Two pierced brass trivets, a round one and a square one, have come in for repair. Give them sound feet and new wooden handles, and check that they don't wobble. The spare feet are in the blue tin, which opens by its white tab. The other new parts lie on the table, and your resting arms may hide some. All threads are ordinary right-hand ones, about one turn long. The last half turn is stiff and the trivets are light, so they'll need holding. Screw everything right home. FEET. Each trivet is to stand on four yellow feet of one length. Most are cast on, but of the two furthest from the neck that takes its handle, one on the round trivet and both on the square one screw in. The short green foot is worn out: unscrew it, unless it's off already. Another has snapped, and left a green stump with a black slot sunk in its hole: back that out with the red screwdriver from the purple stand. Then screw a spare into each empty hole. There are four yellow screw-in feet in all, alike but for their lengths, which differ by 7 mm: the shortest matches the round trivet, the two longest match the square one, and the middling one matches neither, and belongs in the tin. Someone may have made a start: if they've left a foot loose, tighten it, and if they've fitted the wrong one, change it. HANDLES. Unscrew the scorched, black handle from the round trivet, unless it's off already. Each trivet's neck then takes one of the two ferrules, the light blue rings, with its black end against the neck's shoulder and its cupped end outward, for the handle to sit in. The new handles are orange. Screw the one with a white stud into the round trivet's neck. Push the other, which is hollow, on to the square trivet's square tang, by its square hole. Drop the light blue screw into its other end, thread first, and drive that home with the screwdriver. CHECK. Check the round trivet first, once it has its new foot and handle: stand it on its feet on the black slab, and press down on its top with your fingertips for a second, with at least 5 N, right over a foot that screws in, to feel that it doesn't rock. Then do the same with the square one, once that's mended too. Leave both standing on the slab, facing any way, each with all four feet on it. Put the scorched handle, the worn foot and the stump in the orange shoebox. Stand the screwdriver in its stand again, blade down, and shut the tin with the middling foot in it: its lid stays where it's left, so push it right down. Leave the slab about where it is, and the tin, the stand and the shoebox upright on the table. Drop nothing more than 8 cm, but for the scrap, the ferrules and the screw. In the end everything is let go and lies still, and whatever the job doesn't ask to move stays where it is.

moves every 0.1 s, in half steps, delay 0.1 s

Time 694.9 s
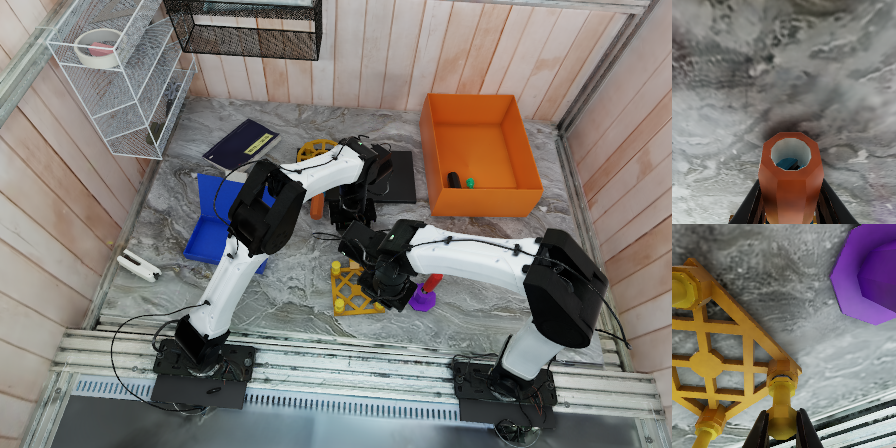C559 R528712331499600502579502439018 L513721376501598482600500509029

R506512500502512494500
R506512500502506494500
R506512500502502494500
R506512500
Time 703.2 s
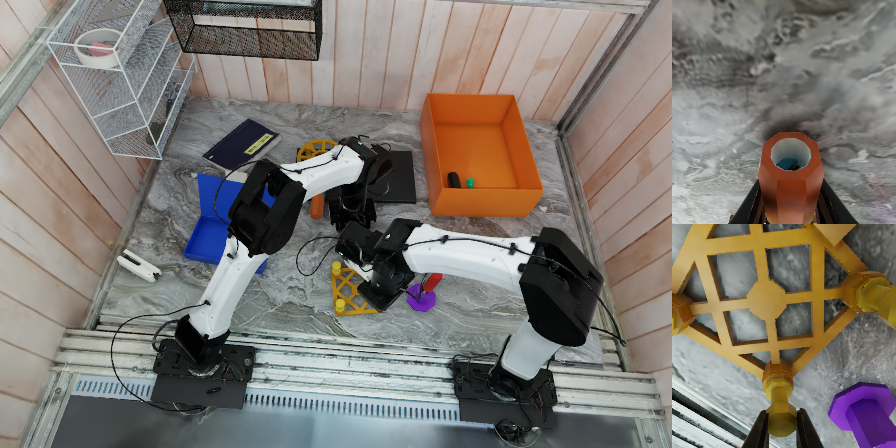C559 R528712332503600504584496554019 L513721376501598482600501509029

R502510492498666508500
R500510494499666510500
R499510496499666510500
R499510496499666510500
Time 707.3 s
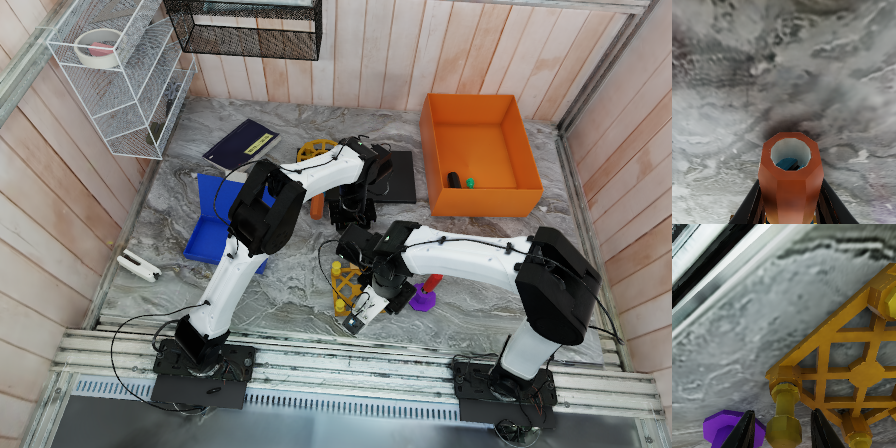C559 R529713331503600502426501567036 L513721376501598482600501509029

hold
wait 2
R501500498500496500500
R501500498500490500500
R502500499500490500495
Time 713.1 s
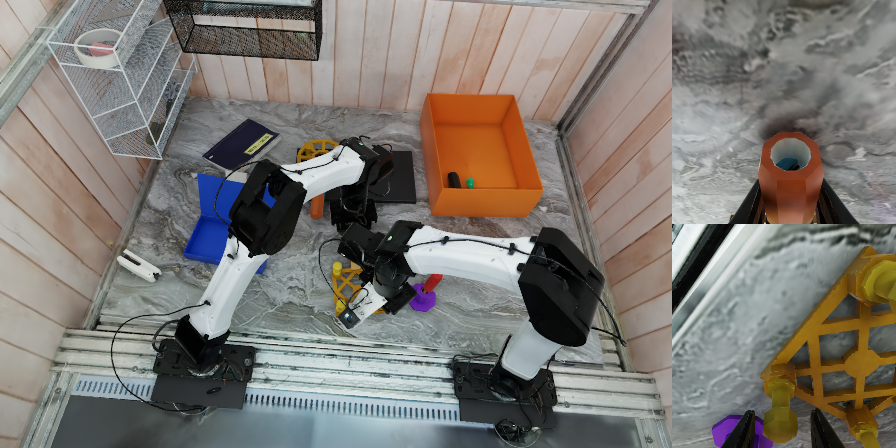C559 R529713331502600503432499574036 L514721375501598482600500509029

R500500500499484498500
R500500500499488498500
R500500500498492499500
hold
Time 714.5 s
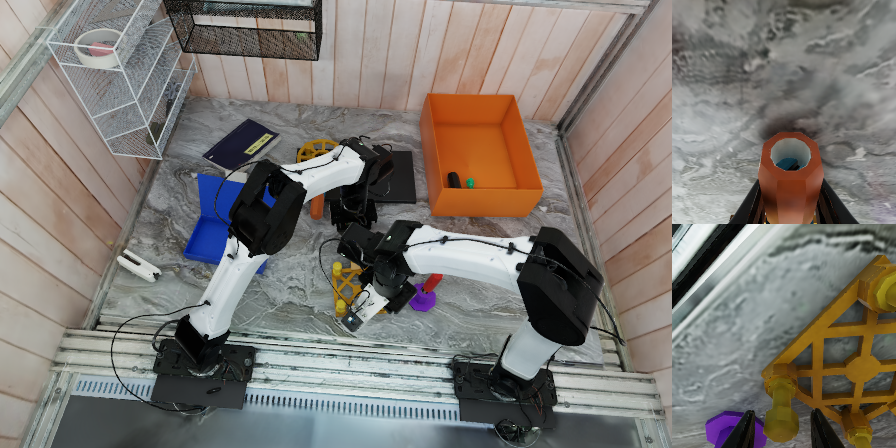C559 R529713331502600502432500573035 L514721375501598482600500509029

R497500495500510500493
R497500495500506500493
R497500495500504500493
R497500495500502500493
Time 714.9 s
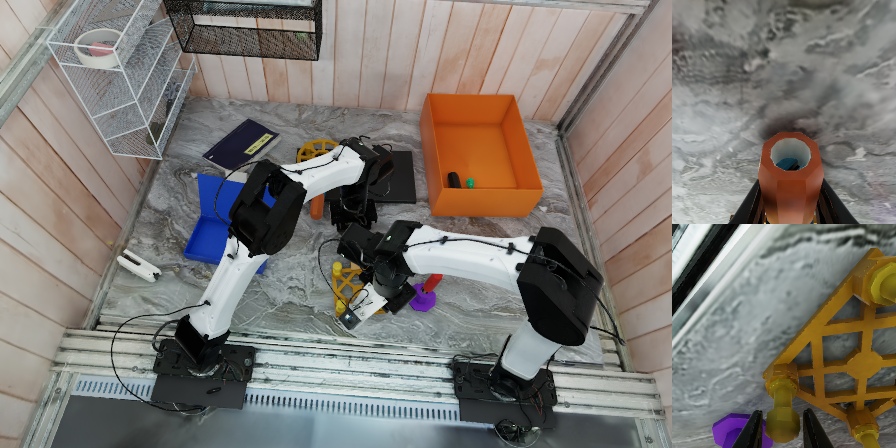C559 R529713331503600502434500575025 L514721375501598482600500509029

R499500498500500500493
R500500500500500500493
R502502499500500500493
R501502498500500500495
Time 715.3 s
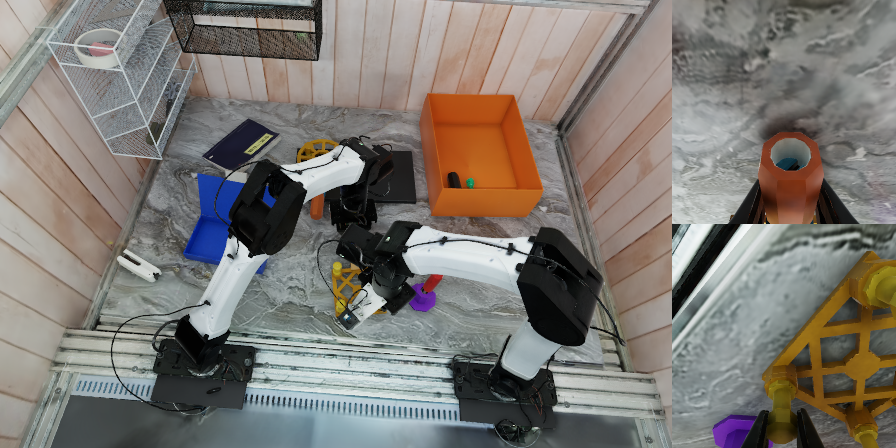C559 R529713331502600502435500576019 L514721375501598482600500509029

R501502498500500500495
R501502498500548500506
R502502499501594502500
R502502499501634502500
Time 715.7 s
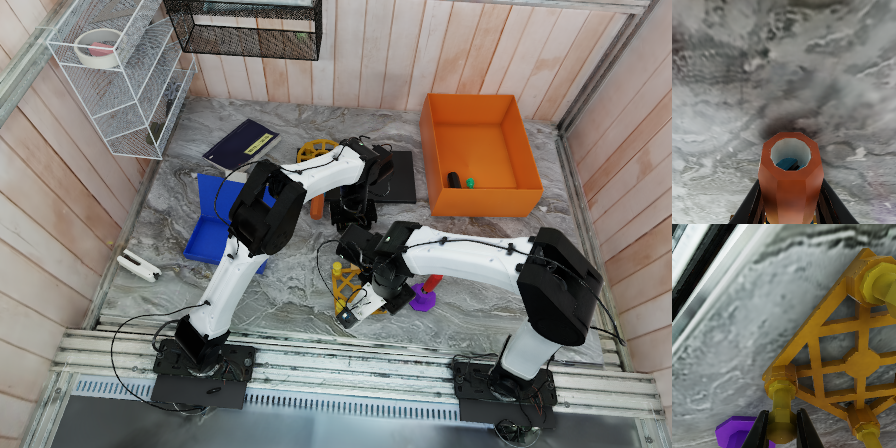C559 R529713330502600502446499584019 L514721375501598482600500509029

R502504499501656504500
R506504500501672504500
R506504500501680504500
R508504500501684504506
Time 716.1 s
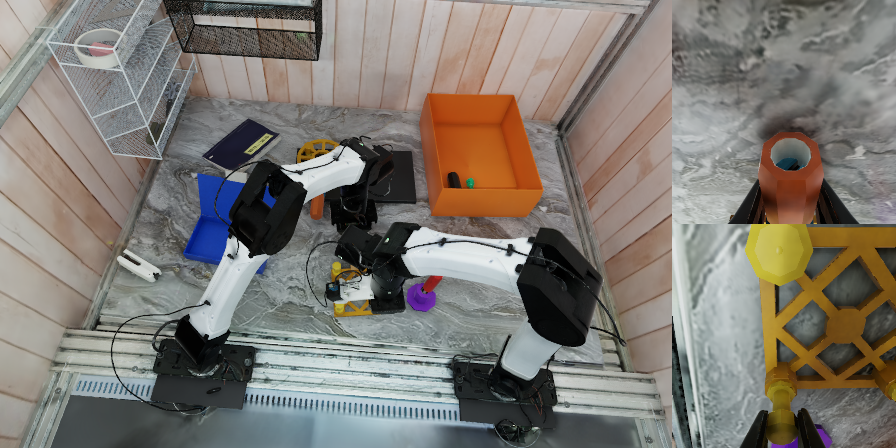C559 R528713330501600503514497599020 L514721375501598482600500507029

R511504499499684504500
R509504498499634502500
R509504498498590501500
R511504499498552499500
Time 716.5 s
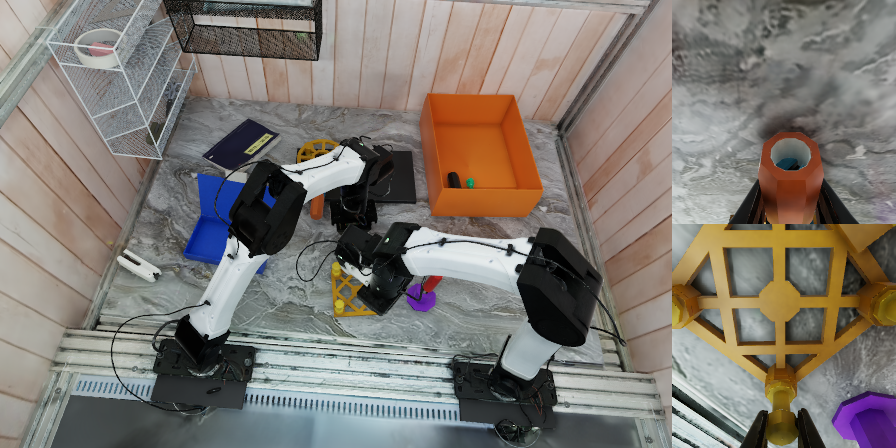C559 R527713331501600503573497569020 L514721375501598482600500507029

R511504497498530499500
R511504497499518498500
R511504497499512498500
R511504497499506498500
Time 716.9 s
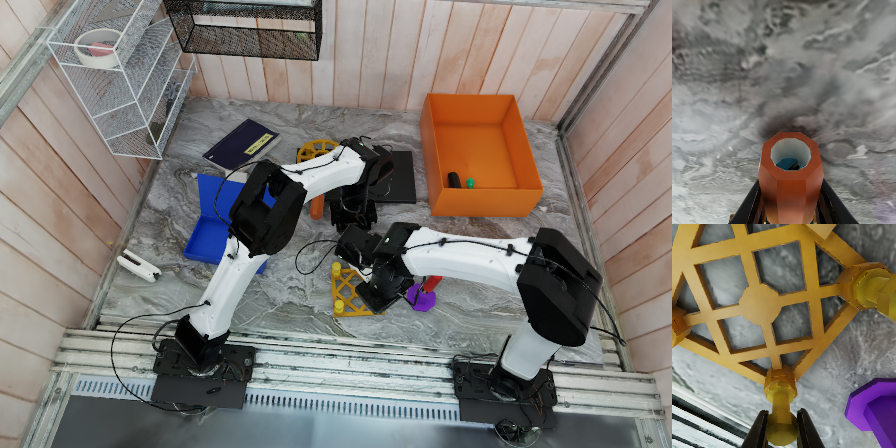C559 R527713331501600503580497559019 L514721375501598482600501508029

R509504497
R509504497
R507504496
R507504496
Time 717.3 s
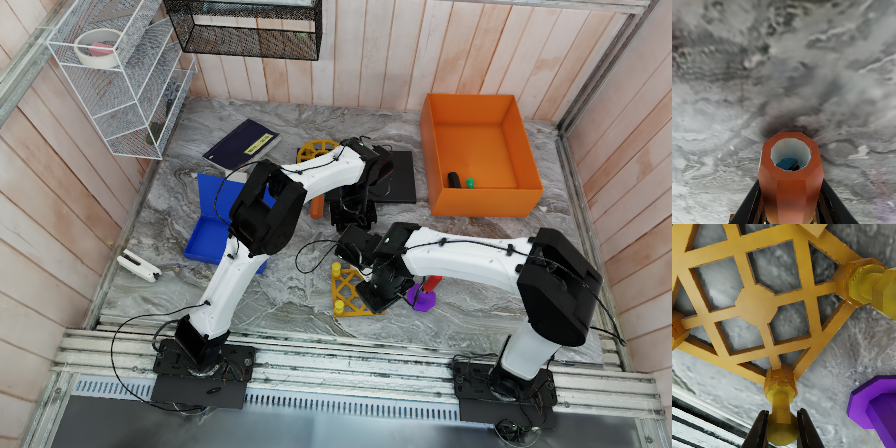C559 R528713331501600503581498558019 L514721375501598482600501508029

R507504496
R507504496
R507504496
R507504496
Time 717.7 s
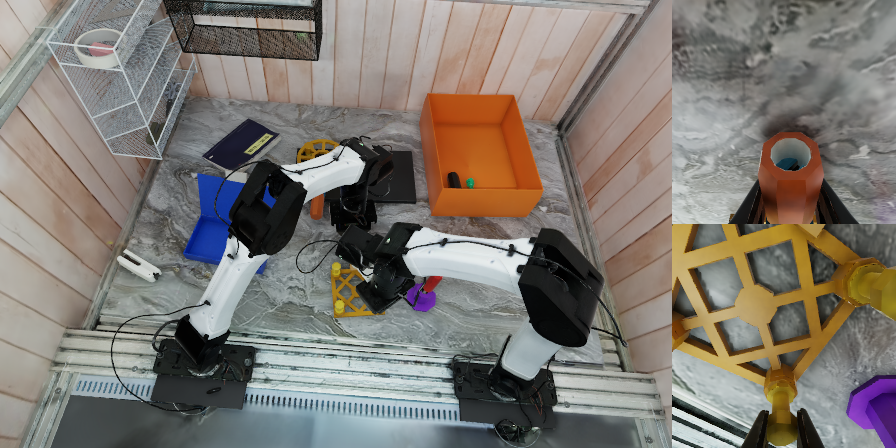C559 R528713331500600503582498558019 L513721375500598481600501509029

R507504496
R506504495
R506504495
R507504496
R507504496
R507504496498544499500
R506504495498588499500
R506502495498582499500
R505502497498558499500
R505502497498534499500
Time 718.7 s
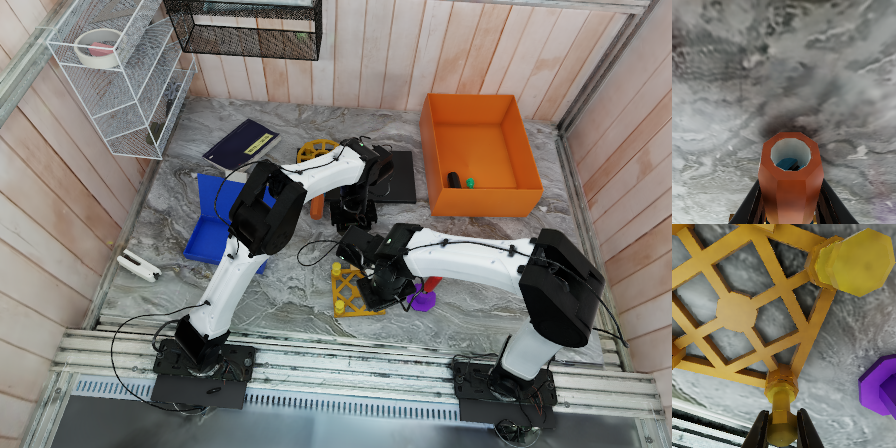C559 R528713331501600503594498533019 L514721375501598482600500508029

R505502497499522498500
R503500497499516498500
R503500497499514498500
R504500499499510498500
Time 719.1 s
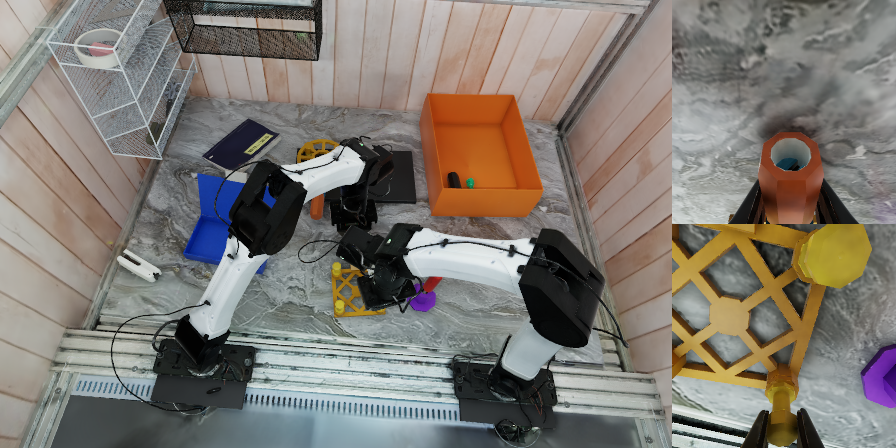C559 R528713331501600503596499526019 L514721375501598482600500508029

R504500499499506498500
R504500499
R503500497
hold
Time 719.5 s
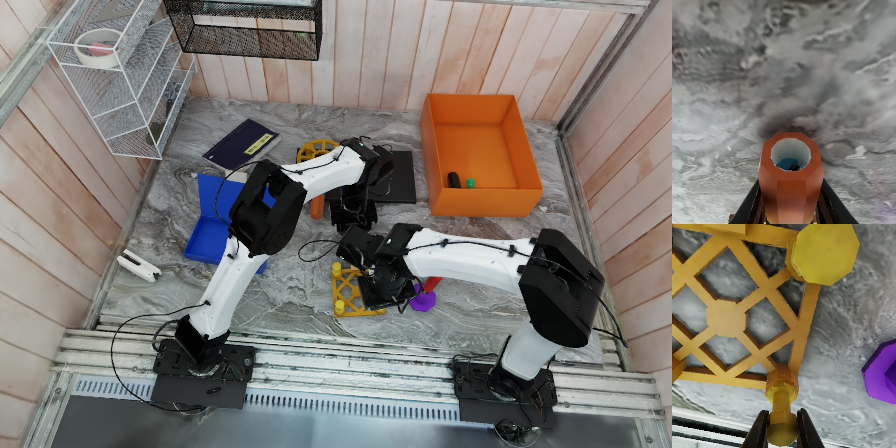C559 R528713331501600503597499523019 L514721375501598482600500508029

hold
hold
R502500499499498498519
R502500499499498498519
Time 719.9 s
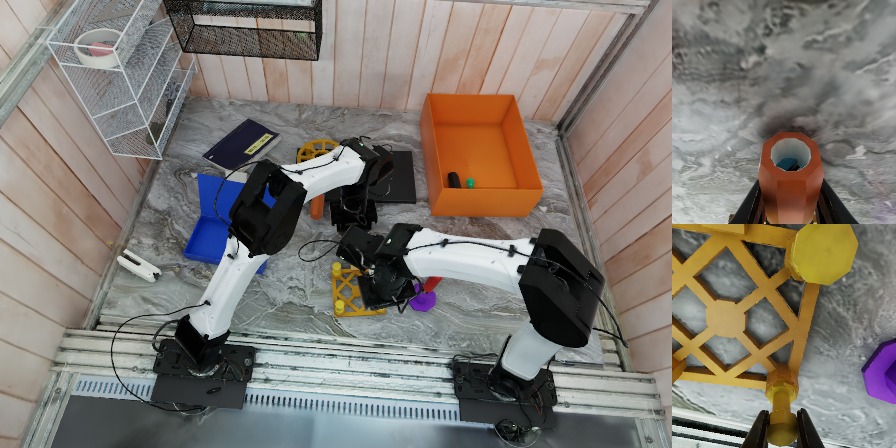C559 R529714330503600501598497522026 L514721375501598482600500509029

R494498505501496502511
R476492518509496513500 L502498494
R470492523510496515500 L504498493500506500490
R471492521510496515500 L504498493500506500490
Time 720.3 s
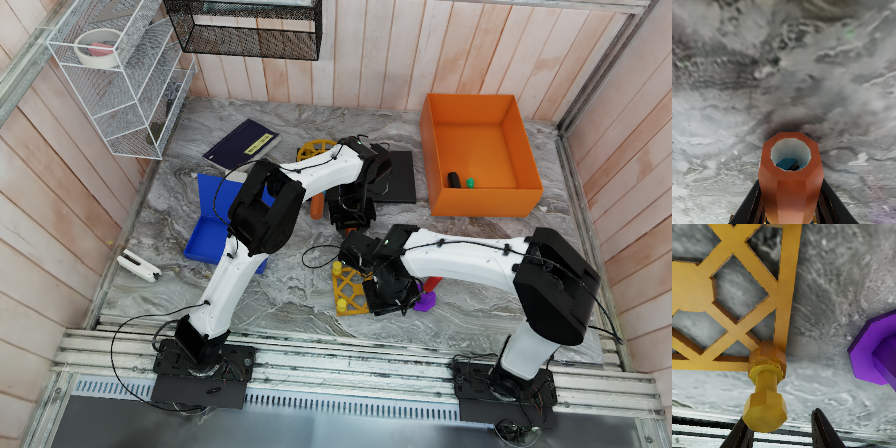C559 R532715328508600497597493522037 L513721376502598482599500512029

R472492519509496513500 L502498492
R479492515507496510500 L502498494
R485472510506498508500
R490450507505498506500
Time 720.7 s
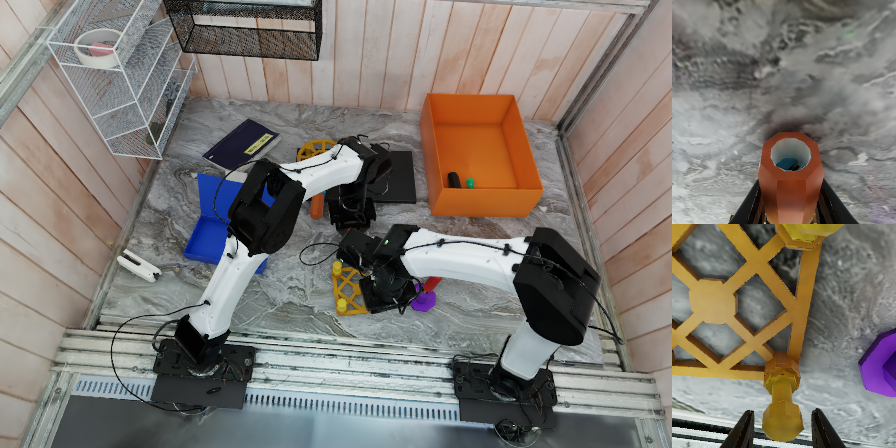C559 R529715329504600500597497523037 L513721376502598482599500512029

R495416511500502508500
R502392515493508510500
R515384527477520529511 L499498498500504500520
R527388537462530543511 L499498498500504500520
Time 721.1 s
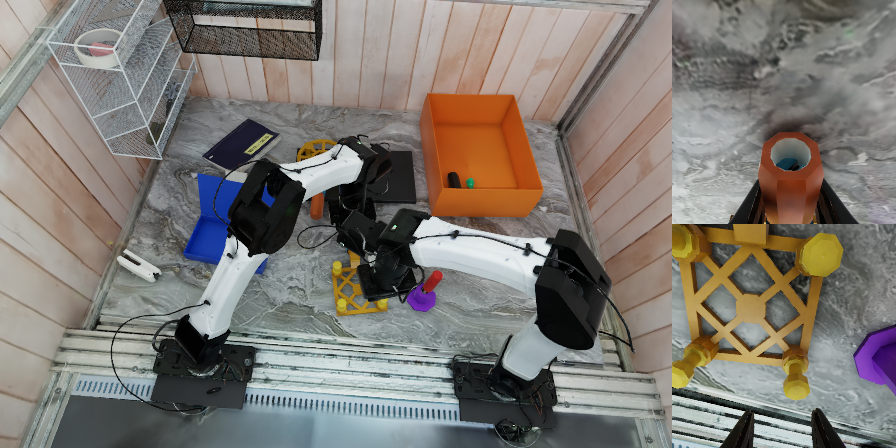C559 R526700334493600500598507519042 L513721376502598482599500511030

R531394549459536563514 L499488498500502500518
R522394552460534578508 L502478494
R518398545475528586512 L502464492502498499500
R515398542486524590508 L503452490511498499500
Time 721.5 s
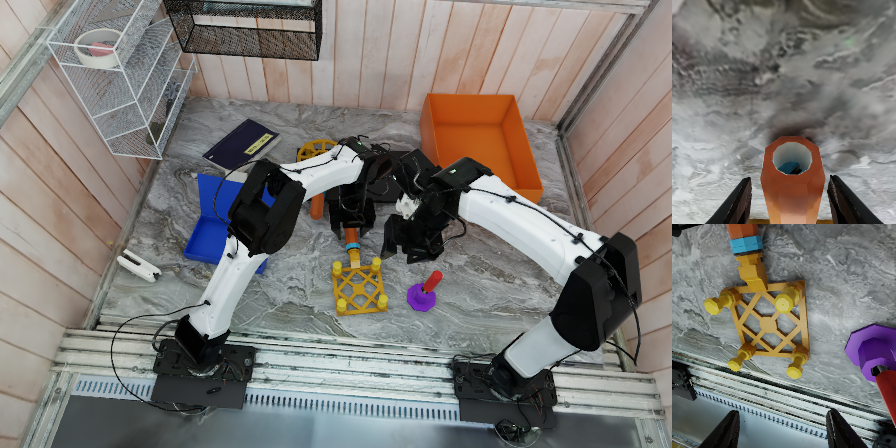C559 R535686348460591491591539490059 L513721376500599484600502509047

R525406528501520588507 L504430487523498499500
R536418521508518586500 L503416482534496499500
R554434514521520583500 L507428477536494498494
R563438512532520582500 L509446476536492498494
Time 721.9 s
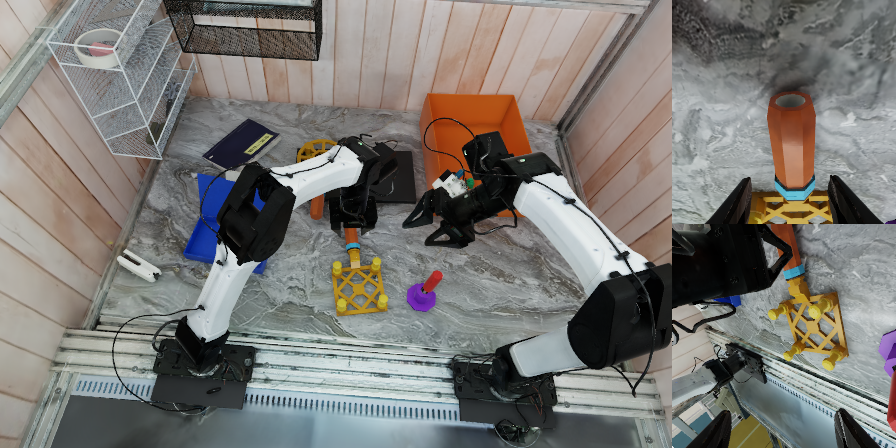C559 R545675353427568504566571476066 L513710373499600498600501505045

R565444507543518575500 L511474457540490499490
R560444507549516569500 L511492441548488500493
R538450505545508553500 L514502446546488499495
R524456505538502540500 L520502466543488494500
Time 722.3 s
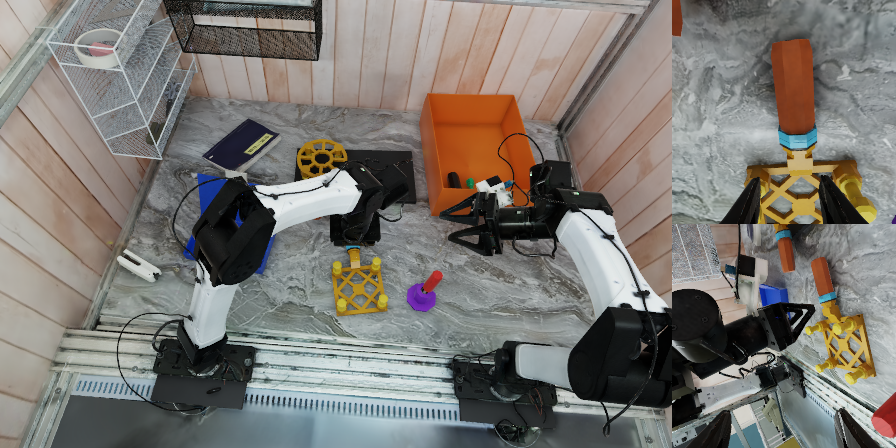C559 R559671354413541528536591480066 L513708359495598518600505501035

R503464503528496525500 L521504500534484489500
R498472501518494518500 L510512515528482491500
R496480499511496512500 L507510519519484491500
R496484499507496510500 L508508515517488492500
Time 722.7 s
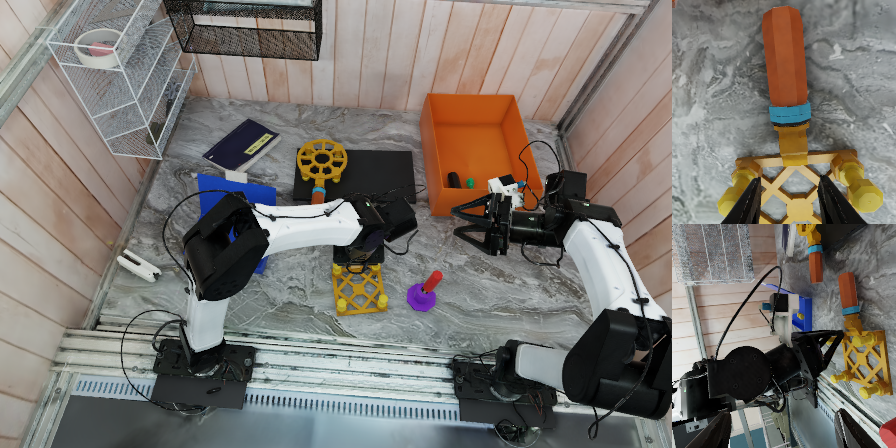C559 R559668355410531530529595489066 L514711358496595532600503504035

R496488499506498508500 L509502511511490491500
R496488499506498508500 L510496507507492492500
R498492499505498506500 L508494507504492493500
R498494499 L507492504502492492500
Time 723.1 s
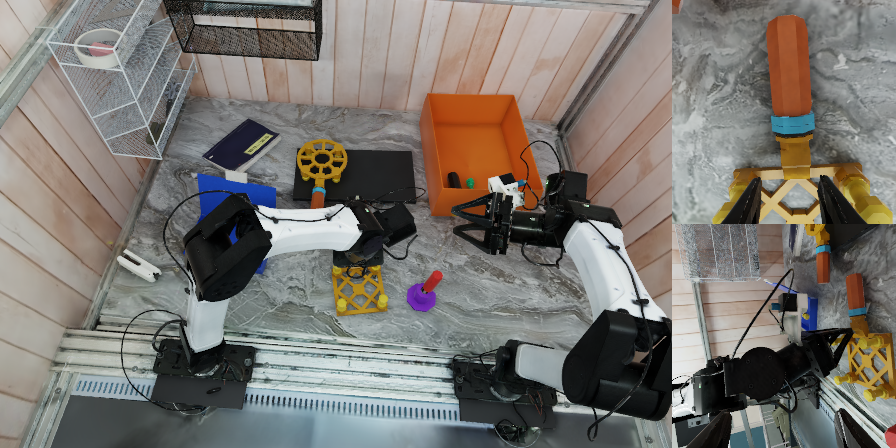C559 R559666355409528530527596492066 L514712359496594535600503505035

L505492504502494494500
L506492502502494494500
L504494501501494496500
L504496501
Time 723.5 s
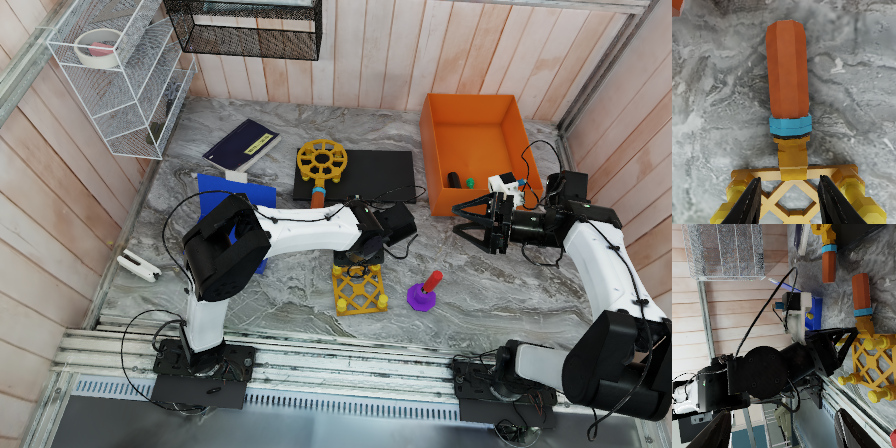C559 R559666355408527530526596493066 L514711359497593536600501507035

hold
hold
L504498501
L504498501
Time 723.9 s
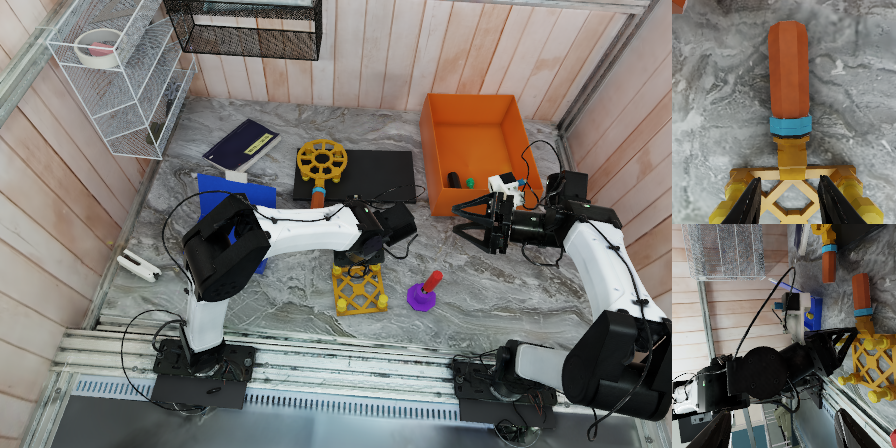C559 R559666355408527530526596493066 L515711359497593536600500509035

L503498503
L503498503
hold
hold
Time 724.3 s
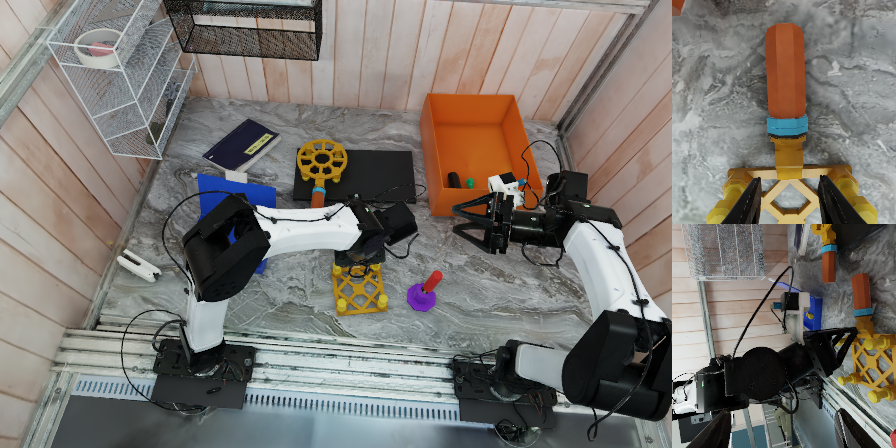C559 R559666355408527530526596493066 L515711360497593536600500508035

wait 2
L499512502498500501500
L499520504496498501500
L499528504495498503500
L499538504493496504500
L498538501493498504500
L498532501493498504500
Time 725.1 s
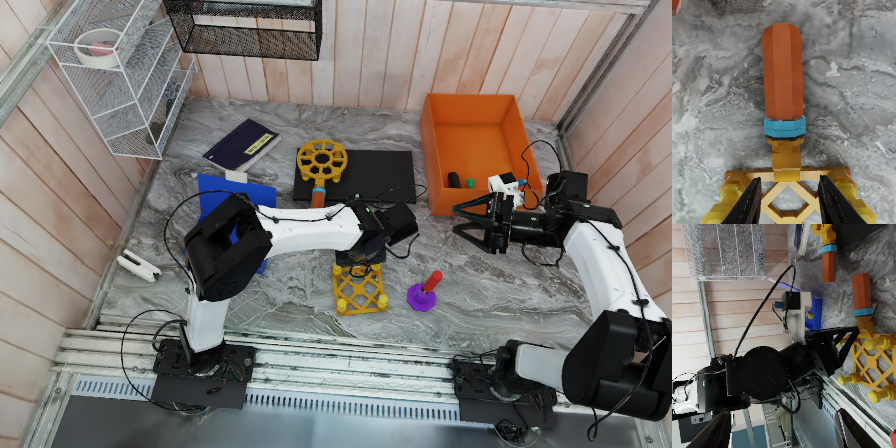C559 R559666355408527530526596493066 L516713360497593536600500509035

L496530499493498502500
L496534499493498502500
L496540499493498502500
L492546498493498502500
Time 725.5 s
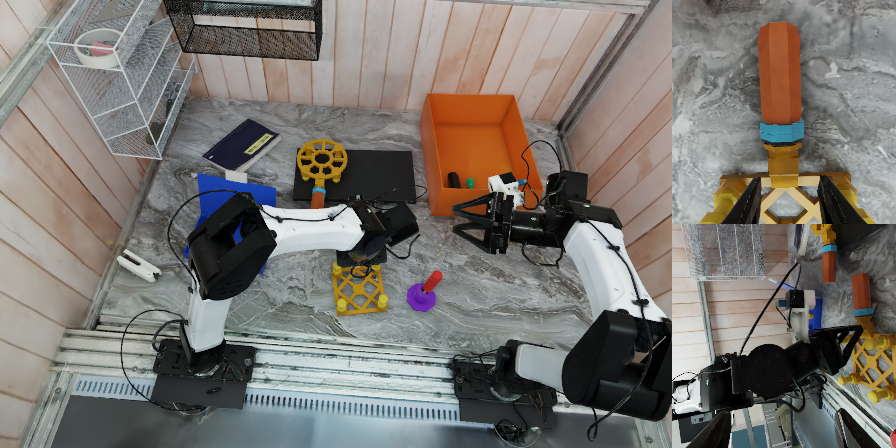C559 R559666355408527530526596493066 L516713360497593536600499509035

L491542495493498504500
L487546494493498504495
L486548492492498506495
L486552492490498505493
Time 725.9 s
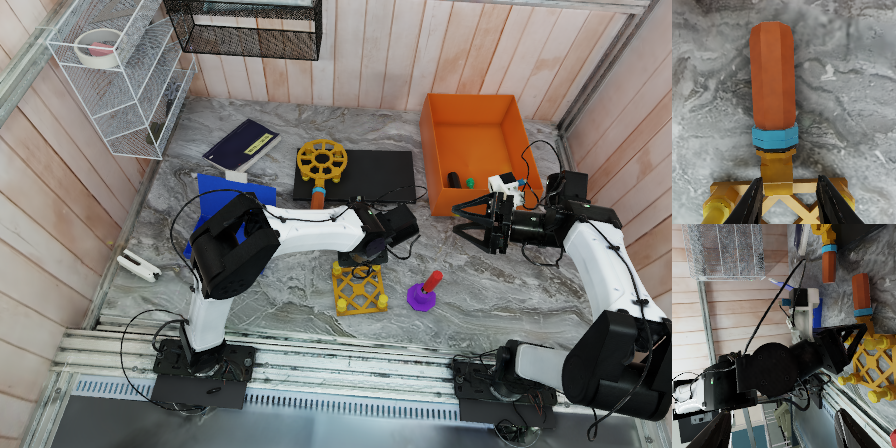C559 R559666355408527530526596493066 L517715361499593537600498509030

L484552491490498505500
L484546491492498506500
L484542491492498506500
L484542491490498505500
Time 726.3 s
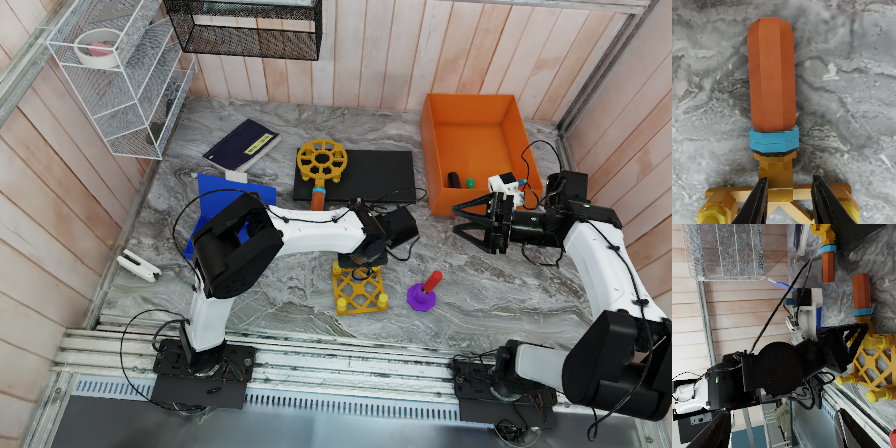C559 R559666355409527530526596493066 L517716361498593537600498509027

L484542491490498505500
L484542491490498505473
L484542491490498505473
L488536490491498503490
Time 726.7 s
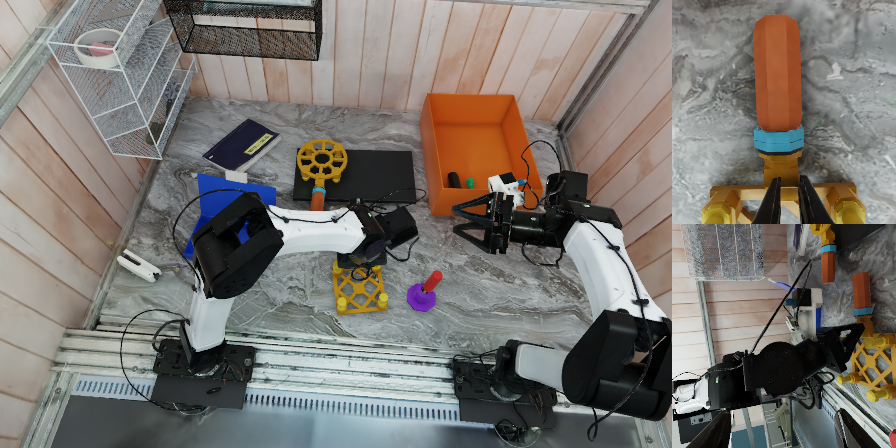C559 R559666355409527530526596493066 L516716361497593537600499509000

L488536490491498503500
L488536490491498503500
L488536490491498503500
L488536490491498503500
L488536490491498503500
L488536490491498503500
L488536490491498503500
L488536490491498503500
L488536490491498503500
L488536490491498503500
L488536490491498503500
L488536490491498503500
L488536490491498503500
L488536490491498503500
L488536490491498503500
L488536490491498503500
L493518494491498503500
L499498498491498503500
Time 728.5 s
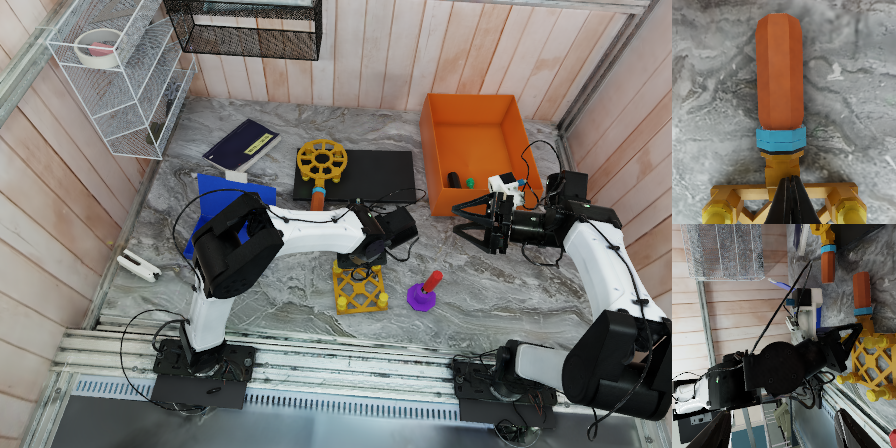C559 R559666355409527530526596493066 L516716361497593537600499509000

L499500498491498503534
L498502499493498502534
L493506496493498504523
L490510493493500504500
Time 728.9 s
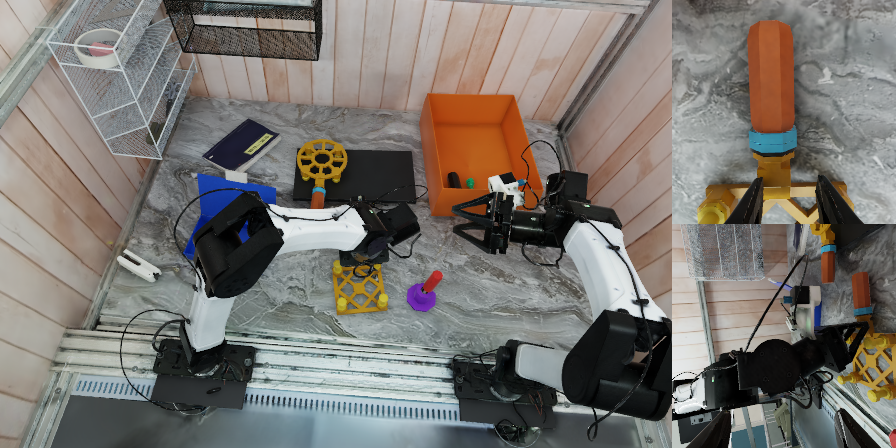C559 R559666355409527530526596493066 L518715362498593536600498509033

L492510493493500504500
L493508496493500504500
L493508496494500505500
L497506497
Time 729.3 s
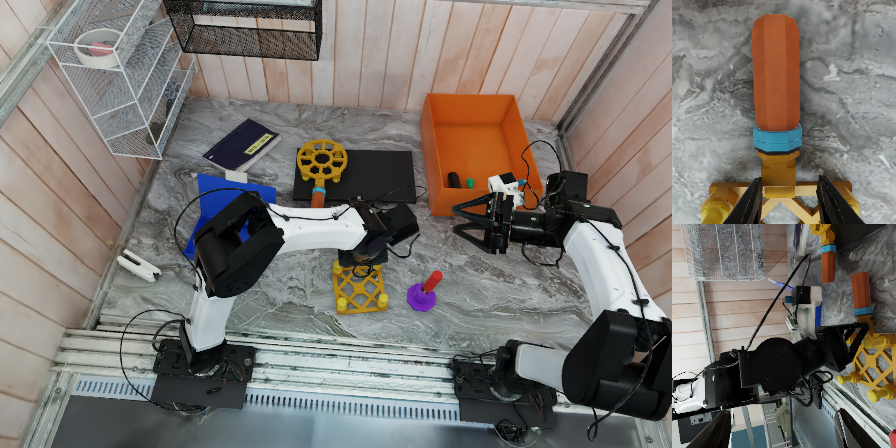C559 R559666355409527530526596493066 L517716361497594534600500510033

hold
L502478501
L502460501
L497438497
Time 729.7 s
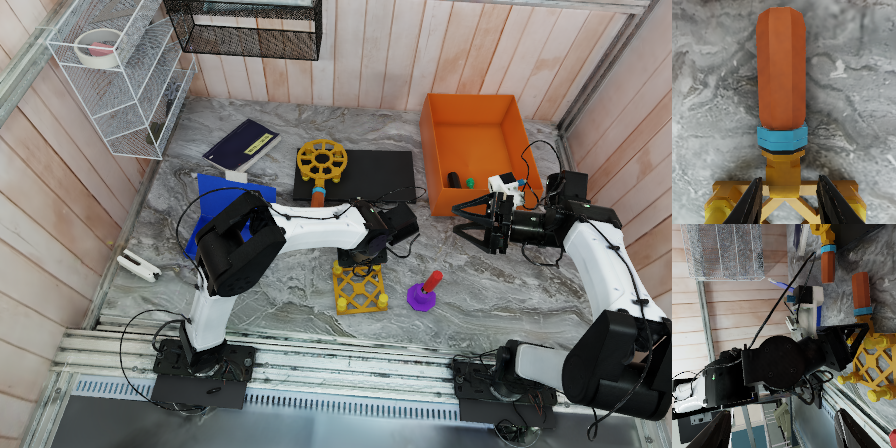C559 R559666355409527530526596493066 L517715361496594533600501510033

L490426493
L486438490
L490452493
L493480494
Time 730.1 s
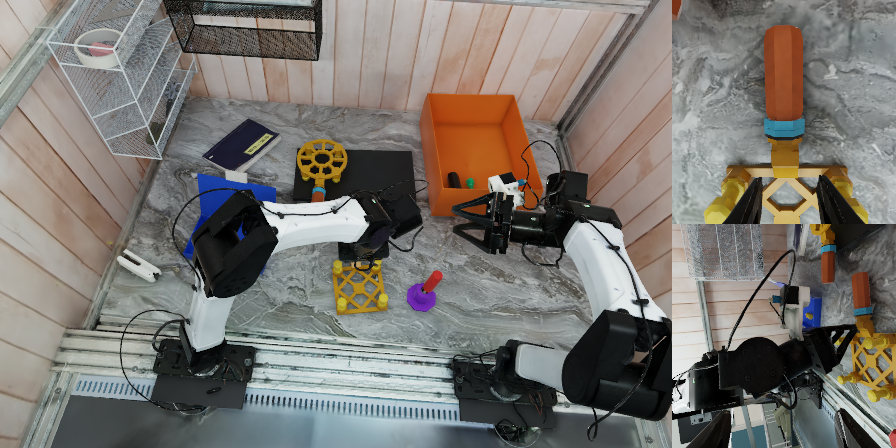C559 R559666355409527530526596493066 L516709361495595532599502510033

L497500497
L499512498
L499522498
L501516498
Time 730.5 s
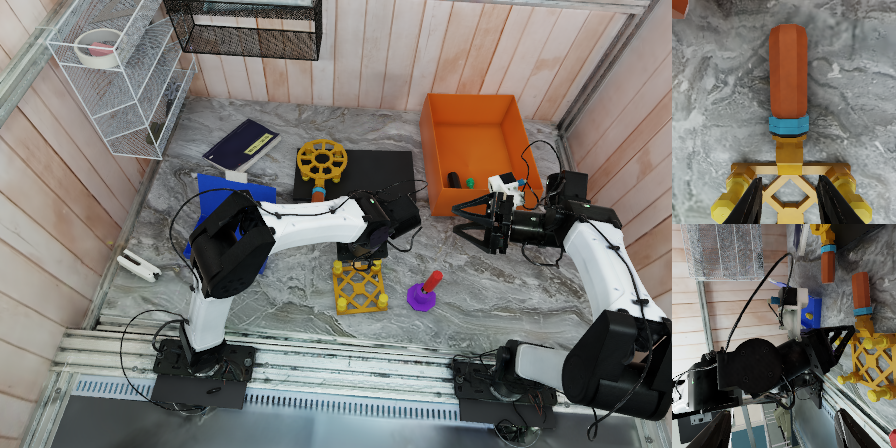C559 R559666355409527530526596493066 L515711360494595532599503510033

L502508499504500495500
L504502499
hold
hold
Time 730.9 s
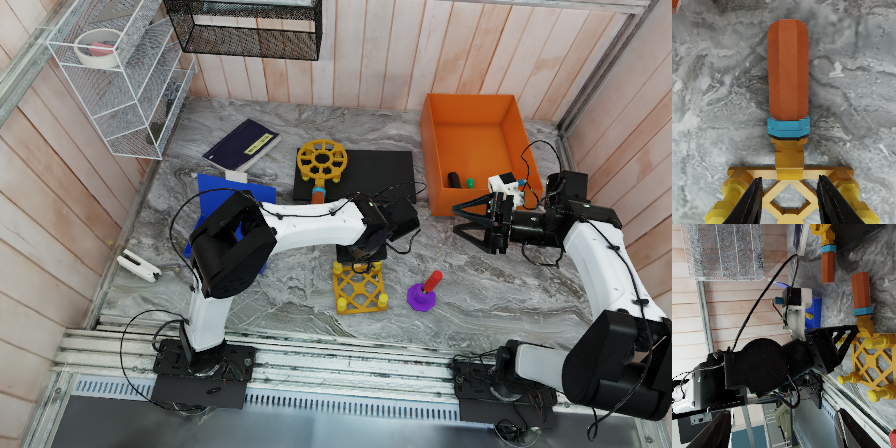C559 R559666355409527530526596493066 L516711360495594532600502510033

hold
hold
L500496500
L502492501
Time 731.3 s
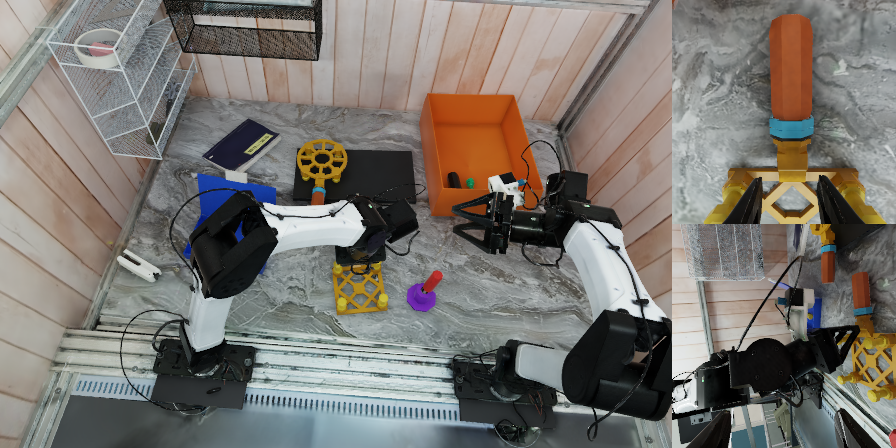C559 R559666355409527530526596493066 L515713360495595532600502510033

L501492502
L502490501
L499492502
L500494500
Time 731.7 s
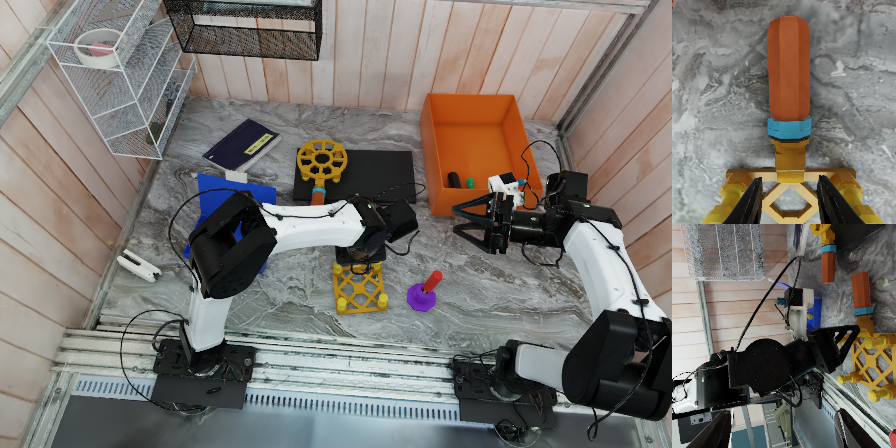C559 R559666355409527530526596493066 L515712360496594533600501510033

hold
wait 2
L498508501
L499516504
L499522504
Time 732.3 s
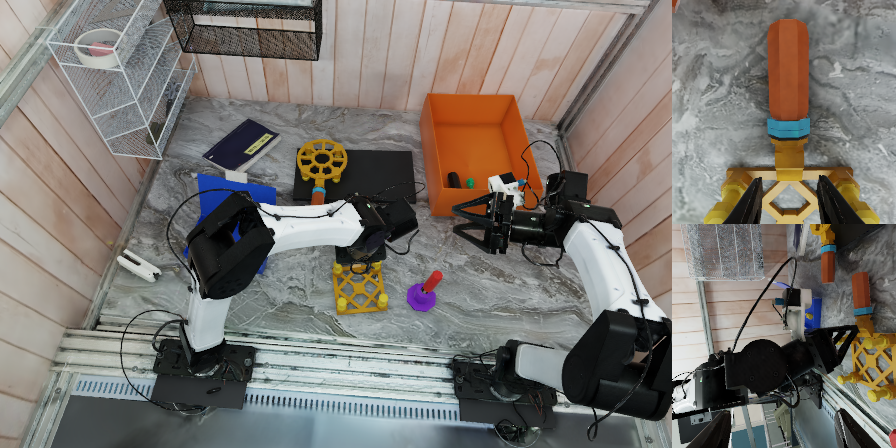C559 R559666355409527530526596493066 L515712360496594533599500510033

L501526504
L503522505
L503518503
L501522502
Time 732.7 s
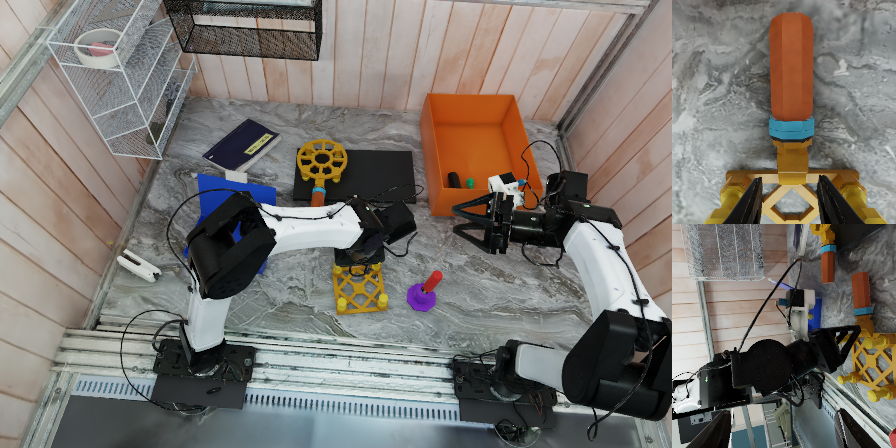C559 R559666355409527530526596493066 L515713360497594533600500510033

L499530502
L498536501
L499538502
L499534502
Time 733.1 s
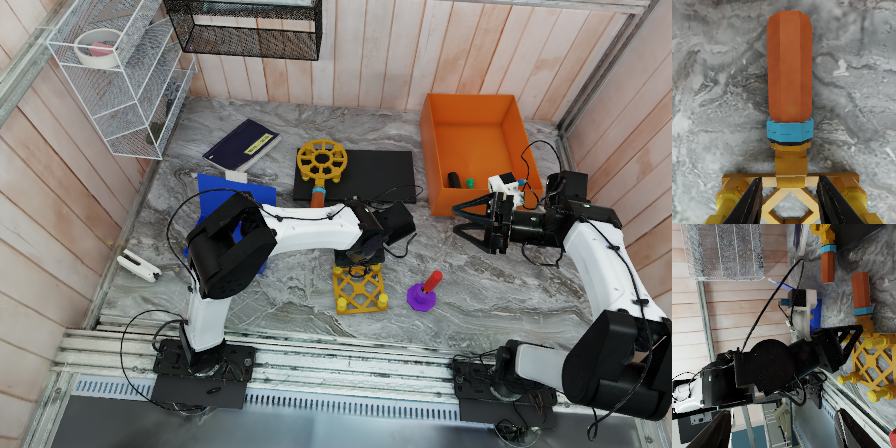C559 R559666355409527530526596493066 L515715360498594534599499510033

L499536502498502506500
L498540501498502508500
L496544501498502508493
L496546501498502508493
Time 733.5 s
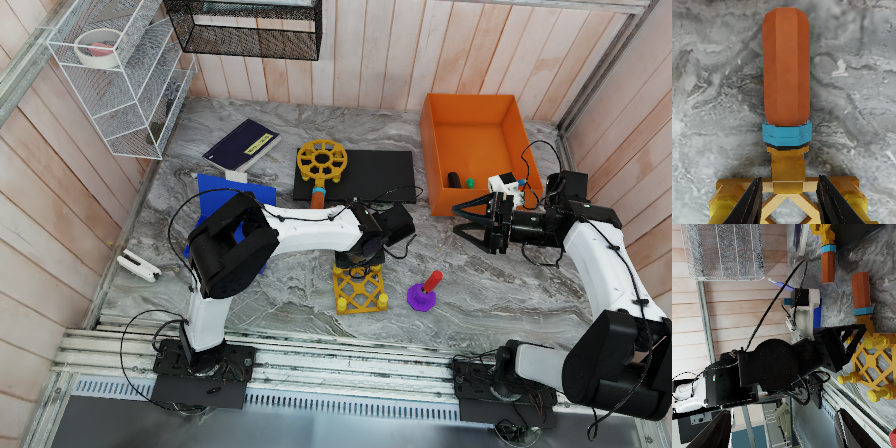C559 R559666355409527530526596493066 L516716360498594534599498510031

L496540501498502508495
L498532501498502506500
L498528501498502506500
L496526501498502506500
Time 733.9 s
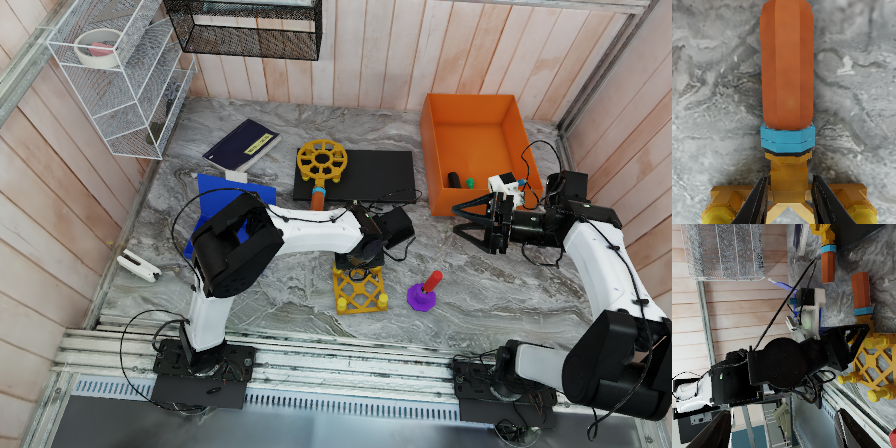C559 R559666355409527530526596493066 L516718360498594534599498510027

L496526501498502508473
L494526500498502508473
L496524499498502508479
L496522499498502508479
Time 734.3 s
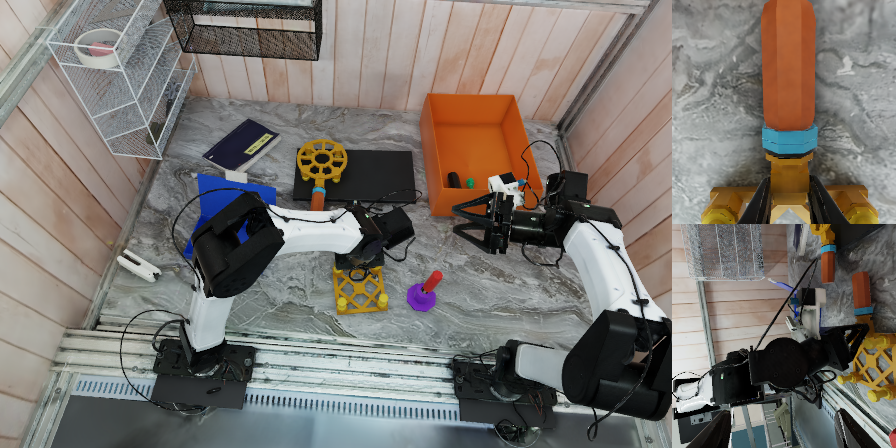C559 R559666355409527530526596493066 L516719360498594534599498510022

L496522501498502506479
L496522499496500505490
L496522499496500505490
L496522499496502505490
L496522499496502505490
L496522499496500505490
L496522499496500505490
L496522499496502505490
L496522499496502505490
L496522499496500505490
L496522499496500505490
L496522499496500505490
L496522499496500505490
L496522499496502505490
L496514501496502505490
L498506501496500505490
L498506501496500505514
L499506502496502505513
L499506502499502504511
